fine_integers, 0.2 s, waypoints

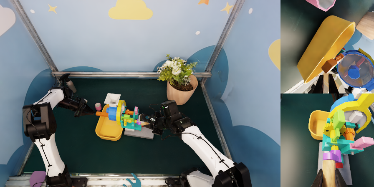R 256 -96 185, 29 72 -63, 95 -15 26, 21. L 376 232 108, -2 -81 -59, 48 -53 70, 10. Camera -117 -63 898, 63 0 -77, 0 -100 0
25618,-9559,18526,-18361,-17740,-11108,2060,37645,23189,10781,21523,5443,-3036,1038

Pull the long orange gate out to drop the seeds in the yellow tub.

25588,-9596,18460,-18427,-17746,-10956,0,38134,23616,10119,22060,1450,-284,454
